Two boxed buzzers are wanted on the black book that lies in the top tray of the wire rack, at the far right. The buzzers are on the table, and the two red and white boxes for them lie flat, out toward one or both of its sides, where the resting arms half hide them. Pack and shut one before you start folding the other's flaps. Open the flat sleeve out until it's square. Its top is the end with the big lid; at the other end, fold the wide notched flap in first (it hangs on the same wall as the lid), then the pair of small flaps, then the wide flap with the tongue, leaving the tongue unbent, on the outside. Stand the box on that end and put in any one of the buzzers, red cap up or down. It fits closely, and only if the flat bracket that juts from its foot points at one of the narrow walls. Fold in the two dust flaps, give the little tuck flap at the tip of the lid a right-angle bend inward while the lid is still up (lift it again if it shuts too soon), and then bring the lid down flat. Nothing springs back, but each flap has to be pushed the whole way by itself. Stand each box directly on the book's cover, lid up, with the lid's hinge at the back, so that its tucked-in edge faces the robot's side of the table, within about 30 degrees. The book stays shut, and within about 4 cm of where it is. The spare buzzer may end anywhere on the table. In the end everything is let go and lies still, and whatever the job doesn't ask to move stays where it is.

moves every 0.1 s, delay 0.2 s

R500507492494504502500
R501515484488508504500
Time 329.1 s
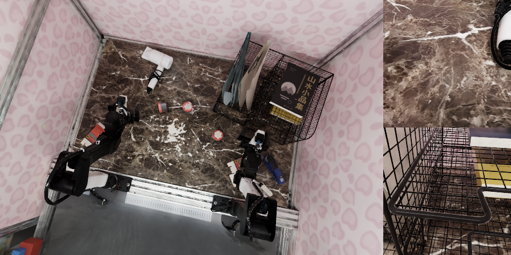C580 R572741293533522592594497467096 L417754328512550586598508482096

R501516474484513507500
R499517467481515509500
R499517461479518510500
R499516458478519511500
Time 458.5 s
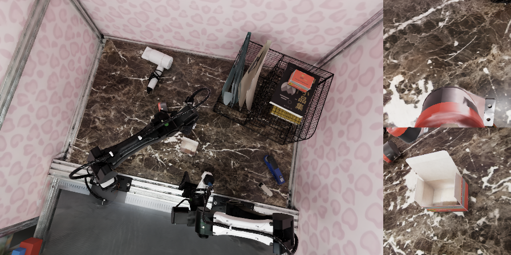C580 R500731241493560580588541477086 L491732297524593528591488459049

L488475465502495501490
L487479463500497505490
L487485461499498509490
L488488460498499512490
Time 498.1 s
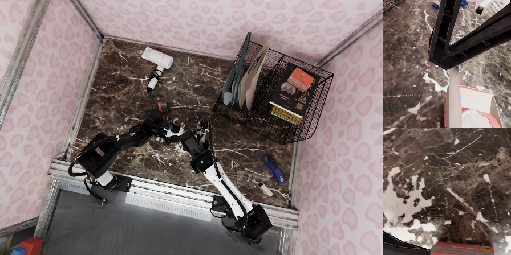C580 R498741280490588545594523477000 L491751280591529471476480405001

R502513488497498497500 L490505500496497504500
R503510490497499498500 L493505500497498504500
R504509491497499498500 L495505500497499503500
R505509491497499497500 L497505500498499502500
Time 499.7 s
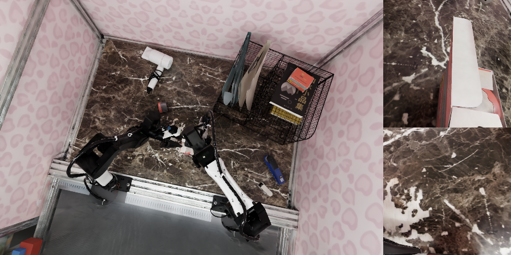C580 R501740285491589545595522476000 L486757278589535472483468407036

R497496501 L509484507507502493500
R497498500 L501481509507499493500
L493481508506497494500
L486483507505495495500
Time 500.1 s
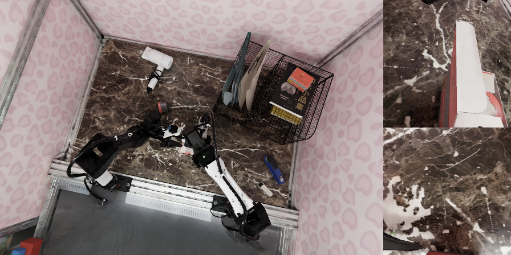C580 R500738285489589545595522478000 L487755279590534473482472406036

L484483504504495496500
L487484503504496497500
L489486502503497497500
L490488501502497498500
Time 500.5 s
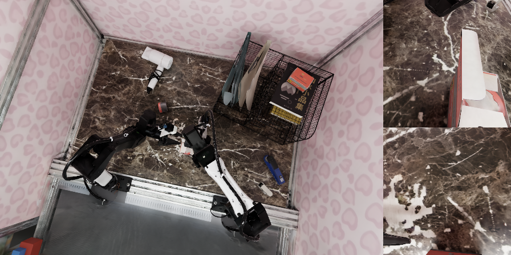C580 R500739285489589544595522478000 L483752282592532478486475404036

L489490500502497498500
L490490500502497498500
L490490501502497498500
L493491500502498498500
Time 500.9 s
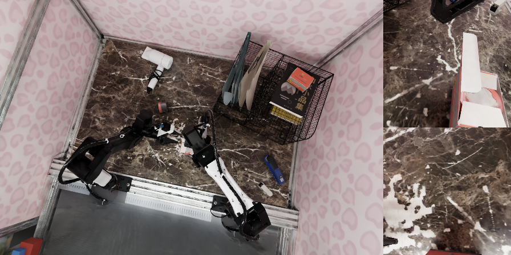C580 R500739285489589544595522478000 L480750283593532482489477403036

L495492499
L497493498
L497494498
L498494498
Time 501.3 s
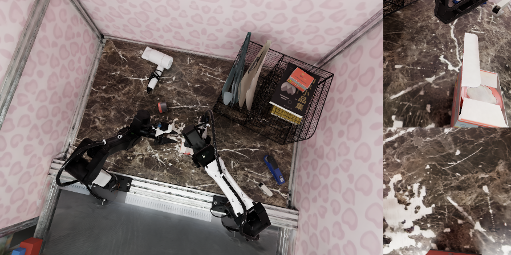C580 R500739285489589544595522478000 L479750283593531483490477403036

L498494498
L498494499
L499495500
L499498500
hold
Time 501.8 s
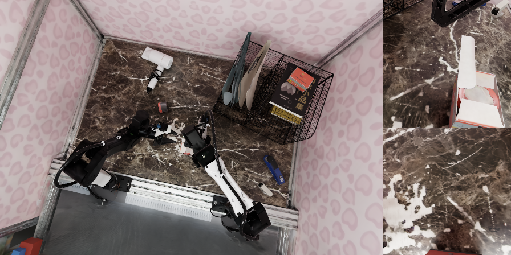C580 R500739285489589544595522478000 L479748283594530484490479403036

hold
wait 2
R496505500501500500500 L493499501493504502512
R492510499502500500500 L487498502487508504512
R491515494502501499500 L482490509485511505523
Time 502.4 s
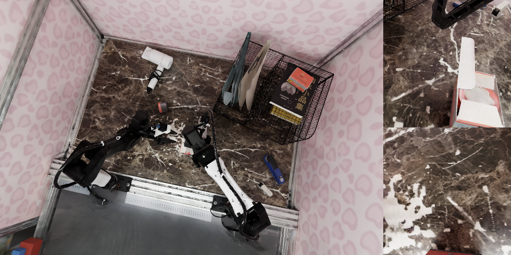C580 R500739285489589544595522478000 L478748283594531484490477403042

R492520488501501497500 L481485512485513504517
R494519483500502495500 L480486512487515504525
R497515483500502494500 L479489509488516503516
R500510488500503495500 L483495497488513502508
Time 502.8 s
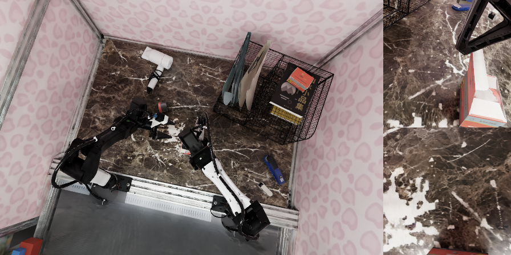C580 R496743281490589544596520480000 L474741295591532474483472405076

R501509490500503496500 L488495501497512499517
R501511488499502496500 L493494508505511495517
R501513485499502495500 L496493516508510494509
R500514483499501495500 L495493518507509495500
